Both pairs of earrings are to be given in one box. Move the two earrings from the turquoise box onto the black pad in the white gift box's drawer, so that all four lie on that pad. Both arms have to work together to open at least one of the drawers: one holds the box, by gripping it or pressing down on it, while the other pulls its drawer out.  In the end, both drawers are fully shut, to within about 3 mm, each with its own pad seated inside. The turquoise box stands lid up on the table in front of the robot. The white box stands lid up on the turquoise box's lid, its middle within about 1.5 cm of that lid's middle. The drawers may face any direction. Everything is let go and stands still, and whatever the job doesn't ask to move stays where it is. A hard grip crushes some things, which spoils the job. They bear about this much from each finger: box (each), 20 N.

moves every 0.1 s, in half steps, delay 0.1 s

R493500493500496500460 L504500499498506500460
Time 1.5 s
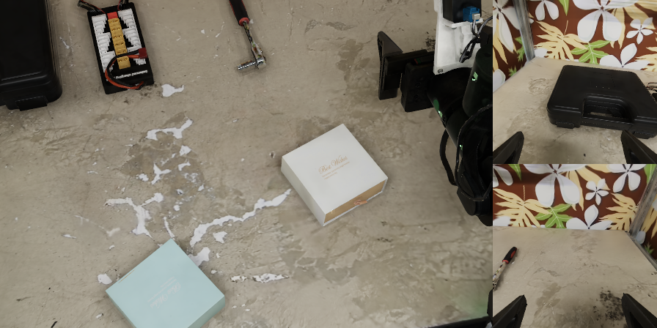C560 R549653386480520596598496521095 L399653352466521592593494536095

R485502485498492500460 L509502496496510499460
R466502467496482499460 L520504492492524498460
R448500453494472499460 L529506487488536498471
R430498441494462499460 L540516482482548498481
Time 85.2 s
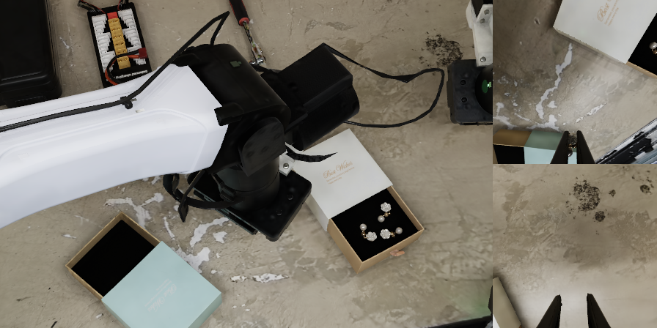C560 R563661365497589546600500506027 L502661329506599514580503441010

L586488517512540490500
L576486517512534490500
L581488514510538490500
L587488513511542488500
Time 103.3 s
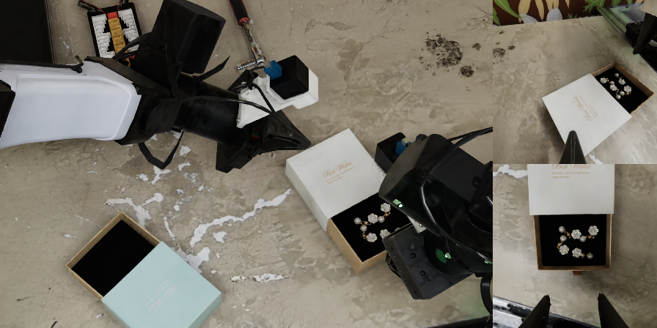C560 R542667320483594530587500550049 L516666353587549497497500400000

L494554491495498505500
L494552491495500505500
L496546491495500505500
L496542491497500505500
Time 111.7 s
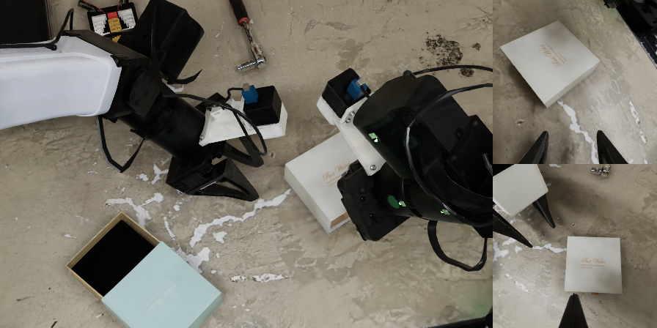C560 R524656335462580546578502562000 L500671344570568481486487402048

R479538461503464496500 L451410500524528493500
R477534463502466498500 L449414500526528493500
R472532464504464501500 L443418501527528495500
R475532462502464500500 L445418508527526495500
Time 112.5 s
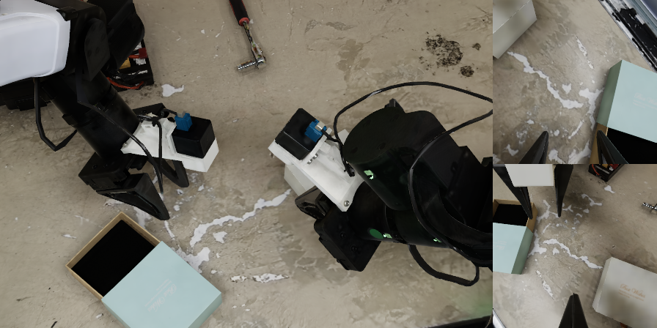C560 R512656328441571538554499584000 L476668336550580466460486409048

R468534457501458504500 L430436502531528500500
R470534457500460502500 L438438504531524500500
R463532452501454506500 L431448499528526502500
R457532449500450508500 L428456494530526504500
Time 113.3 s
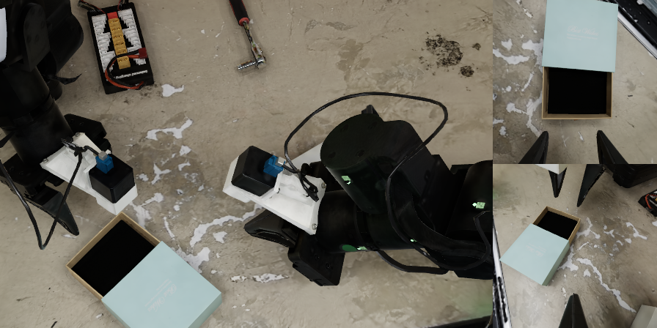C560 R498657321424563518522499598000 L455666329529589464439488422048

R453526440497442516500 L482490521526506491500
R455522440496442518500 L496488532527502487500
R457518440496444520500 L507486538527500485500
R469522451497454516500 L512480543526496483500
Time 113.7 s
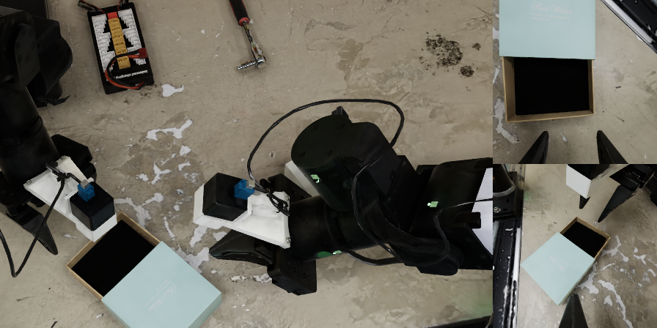C560 R489660315418557499498500600000 L450671326523590462435486426048

R480524459497464514500 L514476542524494482500
R492520470498476510500 L515470540522494484500
R503518476497482505500 L515468538522494484500
R511530478495488503500 L515466536522494484500
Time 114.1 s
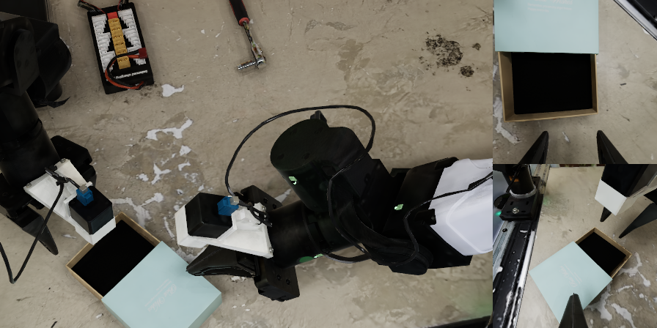C560 R484662312415552488485499599000 L449672327523590464434487426048

R516546479494490499500 L515466536520494483500
R521558478493492495500 L515466536520494483500
R525556476493492493500 L516468532517494485500
R523546478495492495500 L517472526513496486500
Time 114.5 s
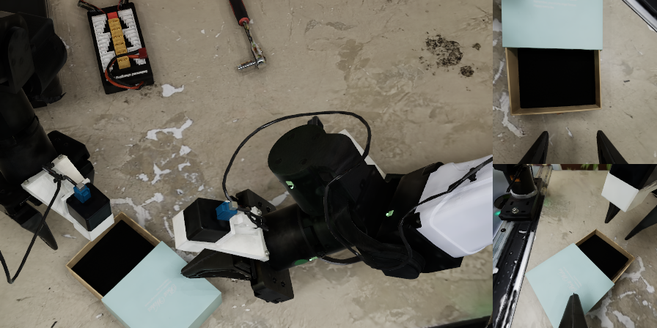C560 R483665312414550486483498599000 L449671329525591468434492425048

R523544478495492495500 L515482517508498489500
R525546476493492493500 L510490510503498495500
R527548477493492493500 L505496503
R527546477493492493500 L502498502
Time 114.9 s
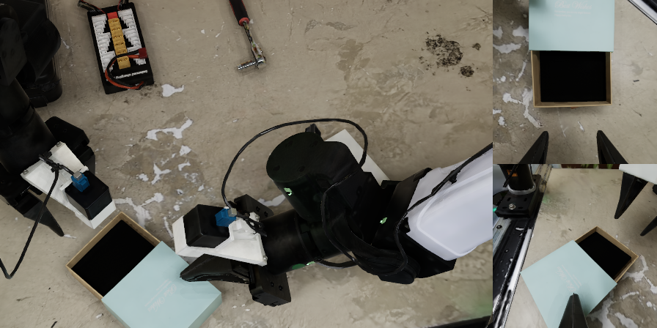C560 R483667313414549487483497598000 L451668331530591472435498424048

R527540475493492493500
R527534475493494493500
R527528475493494493500
R529532475492494490500
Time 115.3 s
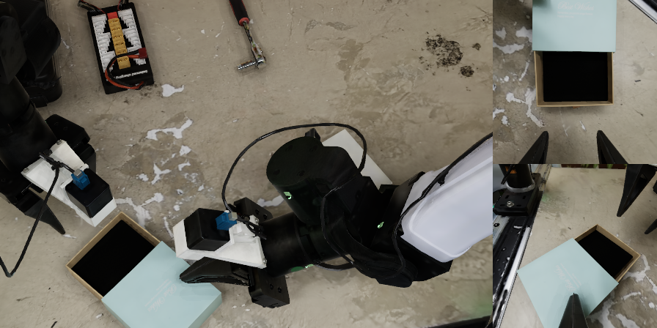C560 R482669313413548487483496598000 L451668331531591473435499424048

R531534478490494488500
R531536476490494488500
R527532477492494490500
R520522483493496493500
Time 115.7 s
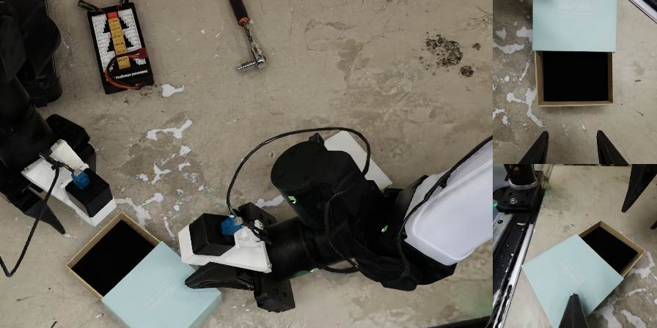C560 R484671311414549485482498598000 L451668332531591473435499424048

R510512490497496495500
R509512494497498495500
R509512496497498495500
R509512496497500495500
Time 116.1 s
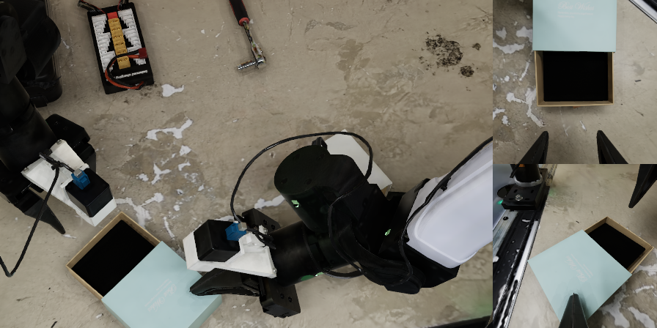C560 R485671310415549483480499598000 L451668332531591473435499424048

R507512497497500493500
R507510497499500494500
R506510499499502494500
R506510499497502493500
R506510499497502493500
R506510501497502493500
R504508499
R504506501
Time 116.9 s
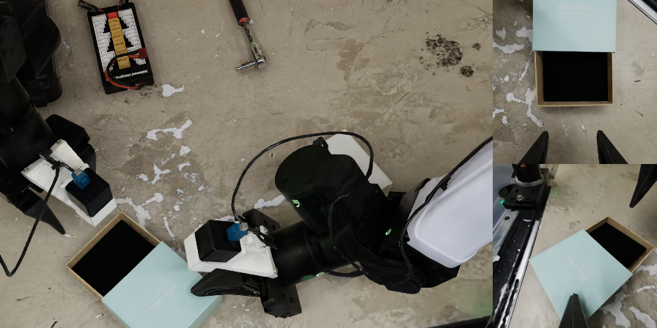C560 R485671310415549483479499598000 L451668331531591473435499424048

R504506501
R504506501
R504506501
R504506501
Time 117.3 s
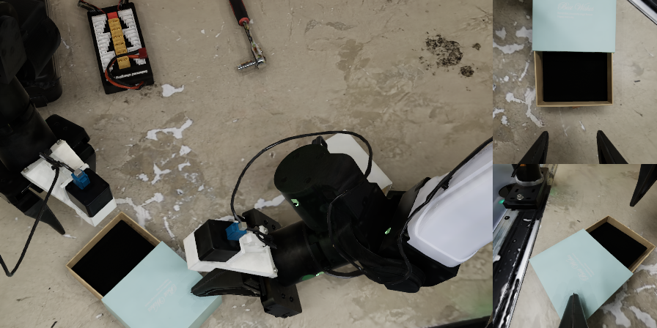C560 R485671310415550482479500598000 L451668331531591473435499424048

R504506501
R502506500
R502506500
R504506501
R502506500
R502508498 L500510498
R502510498 L500518498
R502512498 L501536496
R502510500 L501554496
R504510501 L501566494
R504510501 L502566498
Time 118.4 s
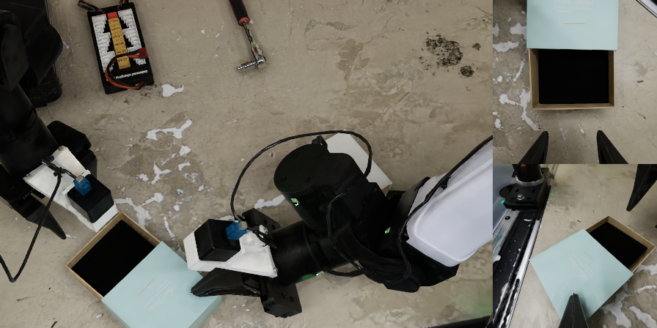C560 R485671310415550482479500598000 L451671331530591472435498424048

R504510501 L506546501504502499500
R504510499 L508528500504504499500
R504510499 L509514496504504499500
R504510501 L510510492502506498500
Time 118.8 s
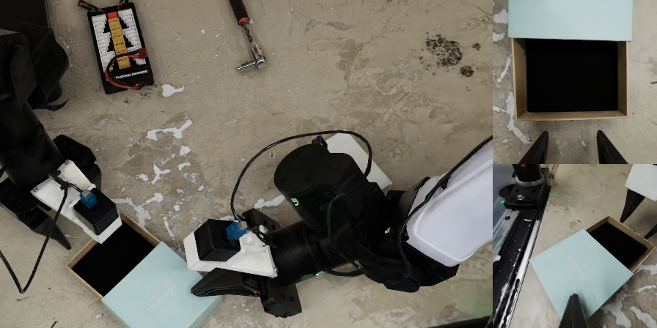C560 R485671310415550482479500598000 L451677331530591472435498424048

R504510501 L513508486
R504510501 L515506485
R504510499 L521506476497504495500
R504510499 L528504471497502493500
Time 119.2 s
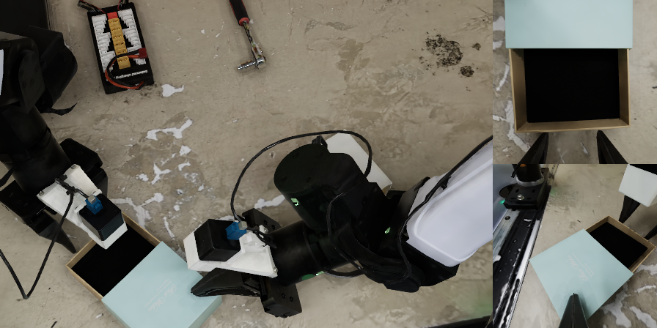C560 R485671310415550482479500598000 L453677329529591471433498425048

R504510501 L535502468496500491500
R504510501 L542500463494498487500
R504510501 L545494466495498485500
R504510499 L545492470497496483500
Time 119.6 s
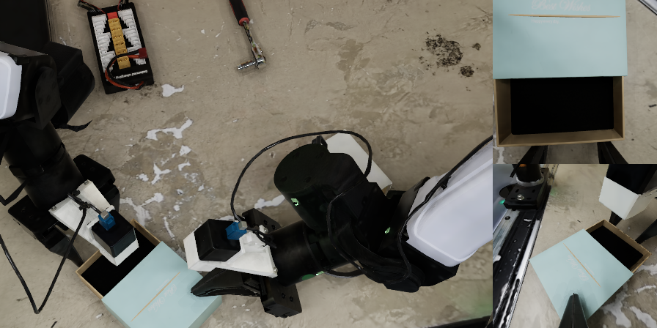C560 R485671310415550482479500598000 L456679324529590467432495427048

R504510499 L539490477499496484500
R504510501 L534492480499496485500
R504510501 L532492484499498485500
R504510501 L532492484500498488500
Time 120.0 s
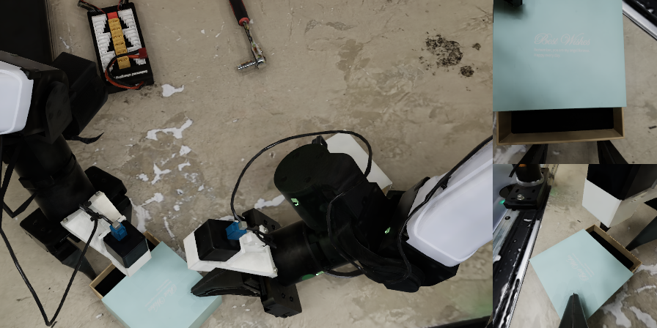C560 R485671310415550482479500598000 L460679321532588465433495426048

R504510499 L525492485500498488500
R504510501 L524492484500498490500
R504510501 L523492486502498490500
R504510501 L523492488502498490500
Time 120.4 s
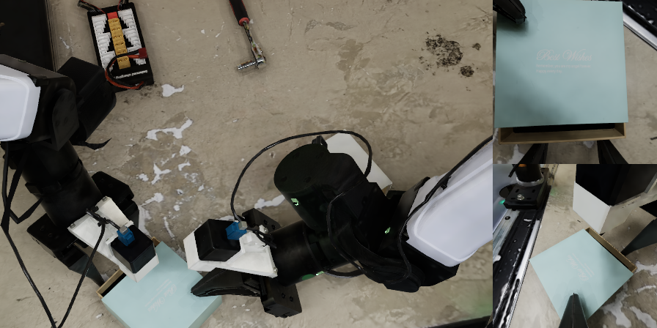C560 R485671310415550482479500598000 L462679319532588465433495426048

R504510499 L521492488502498490500
R504510499 L520492490502498490500
R504510499 L518494491502498490500
R504510501 L516494493502500490500
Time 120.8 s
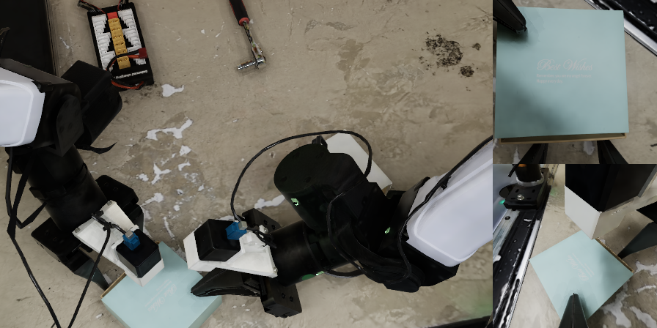C560 R485671310415550482479500598000 L464679318532588465433495426048

R504510501 L513492494502500490500
R504510501 L513492494502500490500
R504510501 L513492494502500490500
R504510501 L513492494502500490500
R504510499 L511494496502500492500
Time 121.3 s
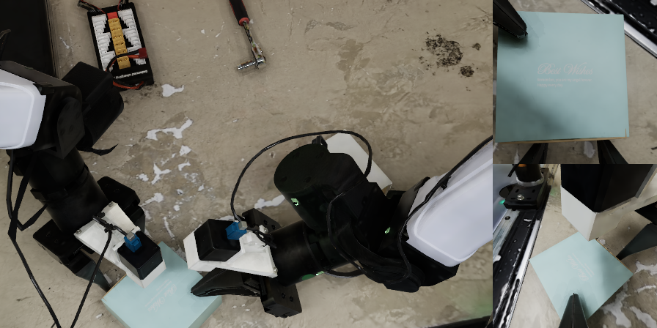C560 R485671310415550482479500598000 L464679318533588465433496426048

R502510498 L509496498501500494500
R504510501 L506498499
R504510501
R504510501
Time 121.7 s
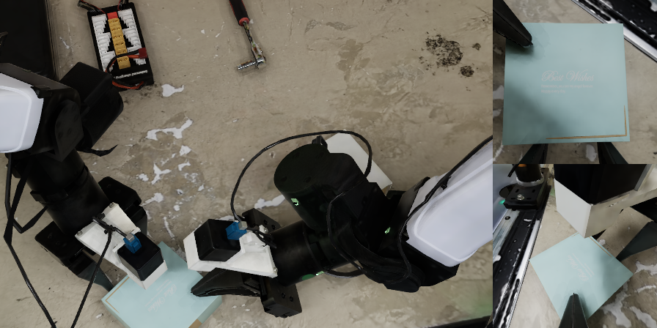C560 R485671310415550482479500598000 L465678317536587466433498426048

R504510501
R504510501
R504498499 L498486502
R502484498 L493472507
R504460501500502498540 L493446507
R500434502500502500540 L490426508
R500424510502506502540 L491414513500496500500
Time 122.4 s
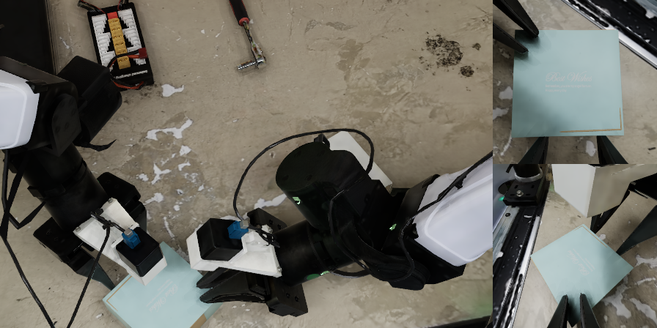C560 R488671309418554482481503598026 L466674318537587466433500426048

R491410523505512507540 L489412516498490502500
R494414542504524509540 L486432530493474505500
R499424555505534507529 L485452544493462507500
R507436567503540505513 L485476554493452507500
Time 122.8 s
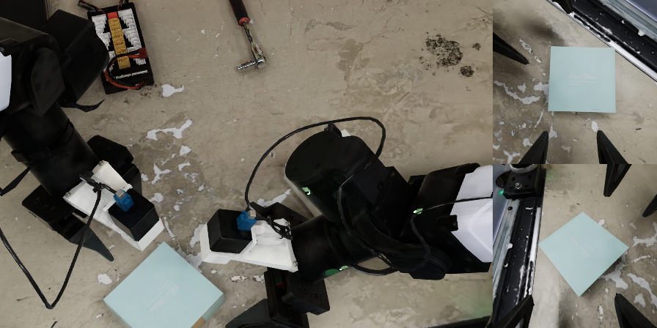C560 R494668310424563486489508599085 L467661322541587471438503422048

R508436573503544505505 L488490563493446505500
R503432576503546507500 L490496569495444503500
R501428576505546507500 L496498583499442504500
R501428578504546509500 L498500583502444502500
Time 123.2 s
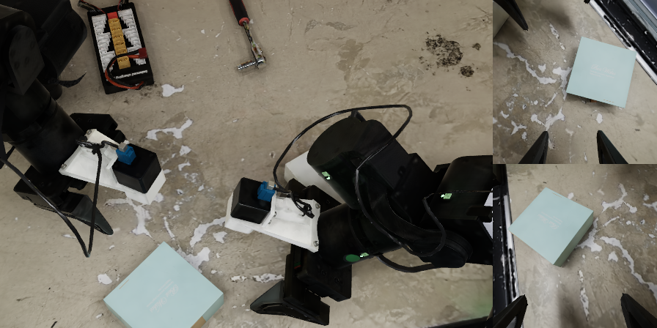C560 R503669317432573500513512598093 L465659329546586478459499409048

R503430578504546511500 L498502583502448502500
R502430580504544511500 L495506575500454502500
R502430580504544513500 L495506568502460502500
R500428584503544515500 L496508560502466502500
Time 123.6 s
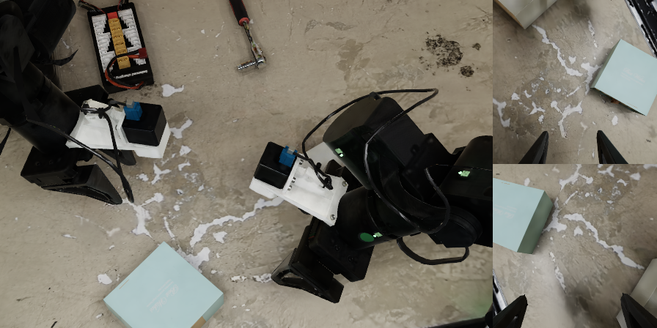C560 R511669324443582511538514591093 L465658338550586489481498402048

R500428584503544515500 L495508554501472504500
R499428586503542515500 L493510546501480504500
R499432586503542515500 L490510539503486505500
R501438586503542515500 L489510533503490505500
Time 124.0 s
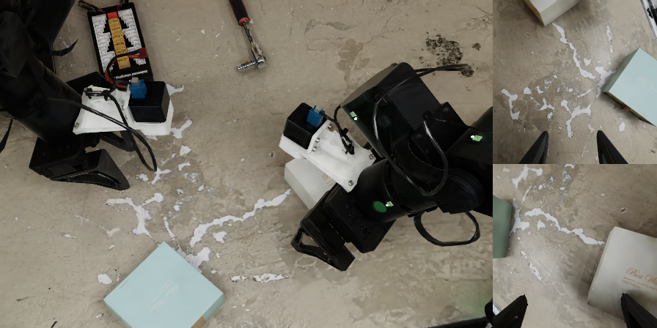C560 R519668332454587516560518578093 L466658341551586494492497400048

R501440586503540517500 L490510531503494505500
R485440575510526520500 L488510528505494505500
R481440576514524521500 L488510528505496505500
R479440575514522521500 L489510522503496505500
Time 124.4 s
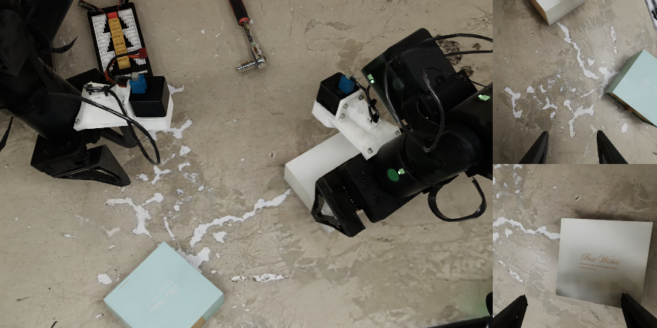C560 R527668337462591516576520561093 L466658343551586495495497400048

R480440580514522521500 L493506517503498505500
R473440574520516522500 L494504509
R468446569522510523500 L495502503
R467452565524508523500
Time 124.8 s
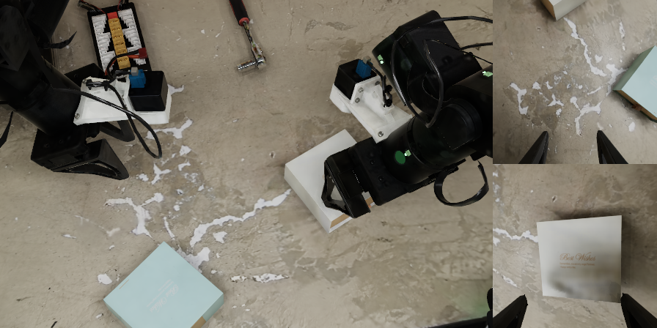C560 R530668340466593515583522551093 L465659345550587497496498400048

R466454569524508523500
R466454571524508523500
R462454570526506523500
R458456569527504526500
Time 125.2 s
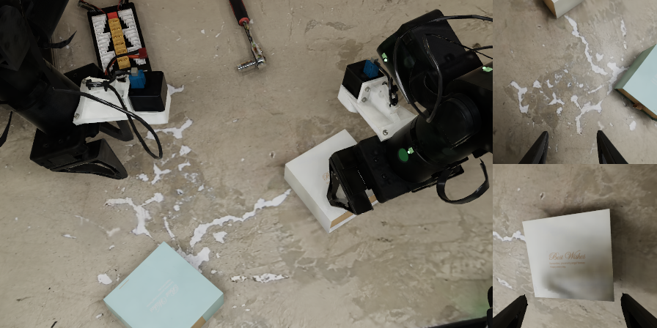C560 R532669341469594514586522546093 L465660345549587497496499400048

R456458569529502526500
R454456568531500527500
R452456566532500525500
R453454562530498524500
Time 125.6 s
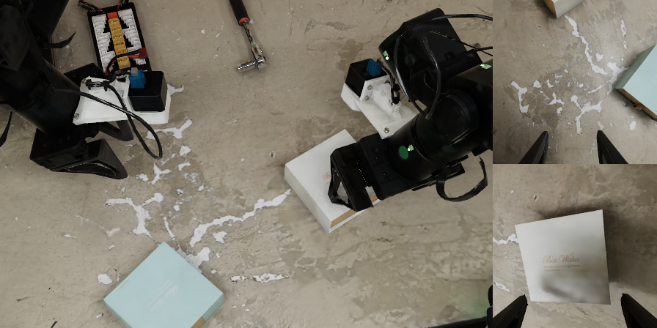C560 R533670342469594514587522544093 L465660345549587497496499400048

R455456560530498524500
R457456561530498524500
R456454559530498524500
R458456557528498522500
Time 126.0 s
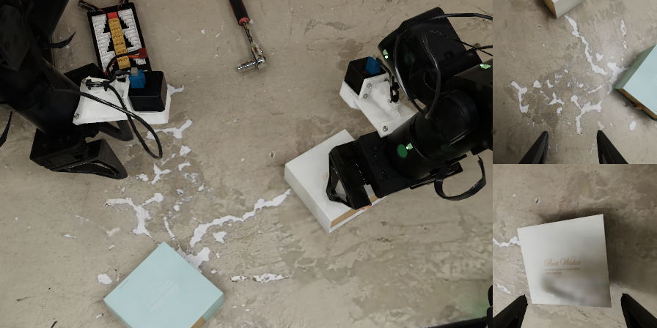C560 R532670343467593515587523544093 L465660345549587497496499400048

R463460552527498520500
R470462547523500517500
R476466540522500513500
R484476531516500509500
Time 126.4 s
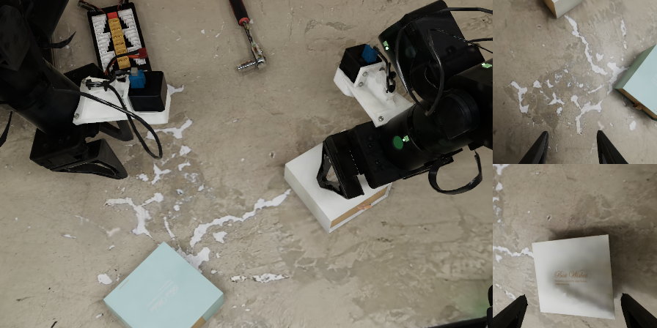C560 R529667346462590520585525546093 L465660345549587497496499400048

R490486520509500506500
R496496511
R499500506
hold
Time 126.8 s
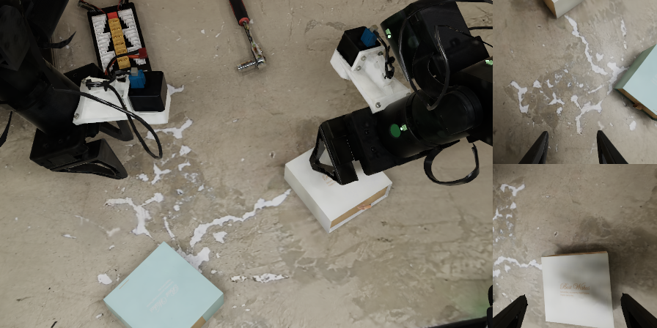C560 R527664349458587526584526548093 L465660345549587497496499400048

R502506498
R503506496
R503504496
R501502496
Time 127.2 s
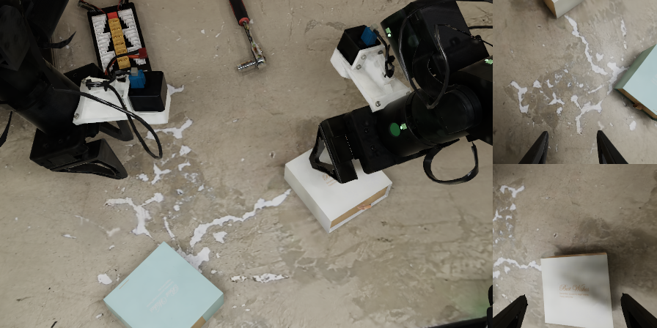C560 R527664350458587526584526548093 L465660345549587497496499400048

R501502496
R501502496
R503502496
hold
R501504496500492498500
R501508494500486498500
R501522494500486498500
R501536494500490500500
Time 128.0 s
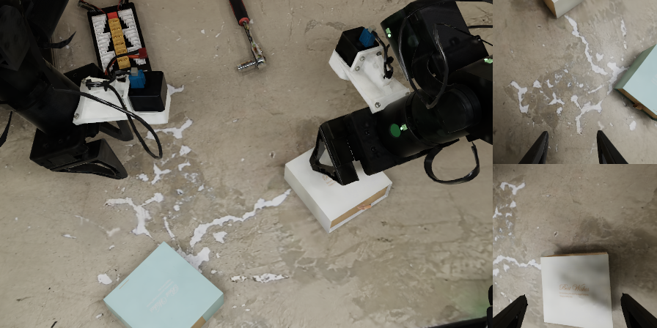C560 R527665350458587524583526550093 L465660345549587497496499400048

R501544496500492500500
R503550495
R501536496
R500520498
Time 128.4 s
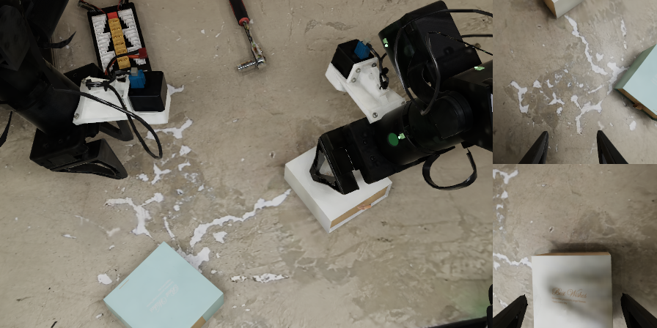C560 R527670349458588522581526552093 L465660345549587497496499400048

R500510498
R501510496
R502512492
R502514490
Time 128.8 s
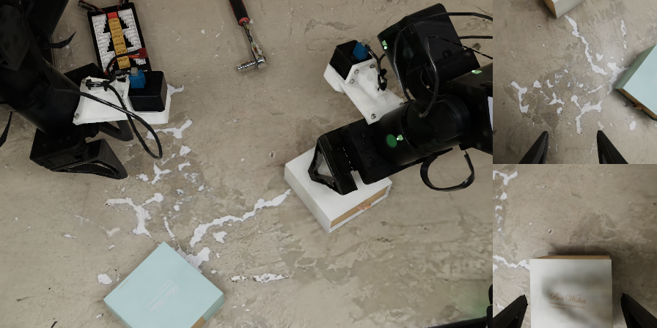C560 R527671350457587523581526553093 L465660345549587497496499400048

R494510487
R485504485500500498500
R484500491
R491500494505504497500
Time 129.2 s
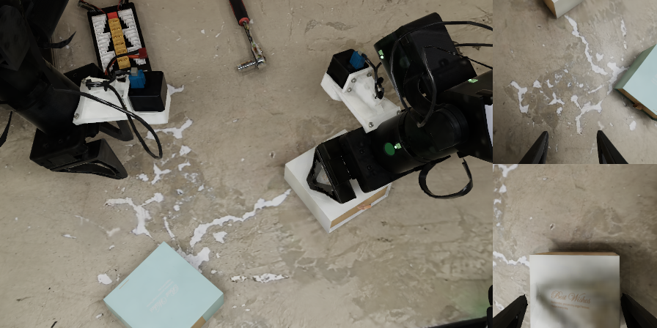C560 R525672348457588521580526554093 L465660345549587497496499400048

R500508500509506487500
R500514500514506480500
R502510502514506482500
R505514505514508480500
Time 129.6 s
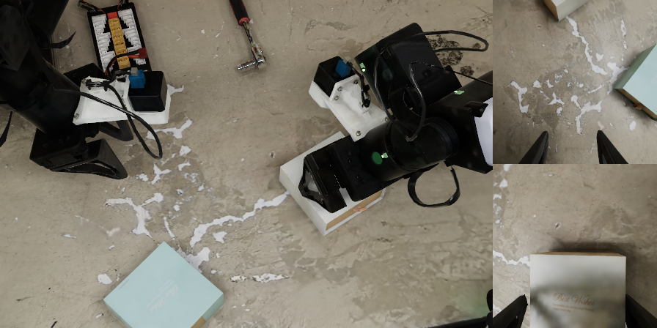C560 R524673347461589524580520557094 L465660345549587497496499400048

R509516508514510478500
R507518507514508478500
R511518508514510478500
R511516508514510480500
